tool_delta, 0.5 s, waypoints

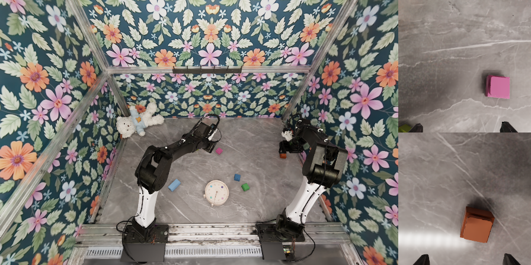R 508 816 526, -1 98 19, 100 0 4, 60. L 55 786 565, 37 78 51, 79 2 -61, 65. Camera 886, 0 77 64, 100 0 0

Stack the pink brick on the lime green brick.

R490500500501494499499 L500553544485471519496
